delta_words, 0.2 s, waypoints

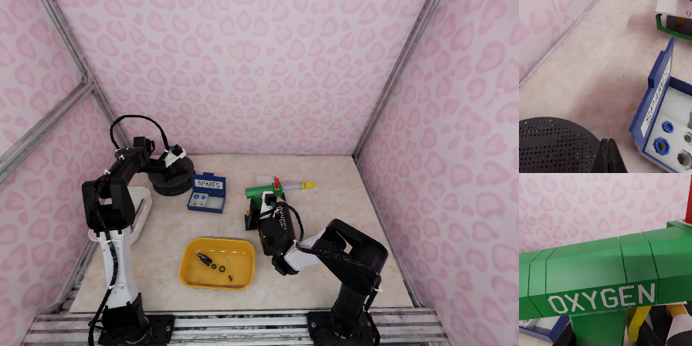R 18 677 464, -22 8 97, 96 20 20, 45. L -291 717 638, 75 57 33, 41 -1 -91, 2. Camera 828, 2 75 66, 100 -3 0

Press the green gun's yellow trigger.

R left 3 up 1 ccw 1 open 13 L right 3 away 3 tipaway 0 close 1
